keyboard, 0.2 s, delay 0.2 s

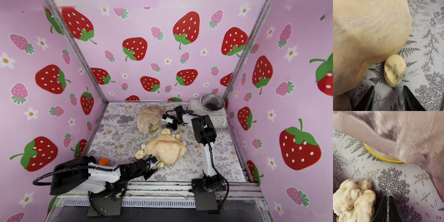R -9 874 570, -66 74 13, 20 1 98, 4. L -97 873 248, 63 67 38, 52 0 -85, 43. Camera 899, -2 77 64, 100 2 0

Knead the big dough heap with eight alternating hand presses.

R> x1
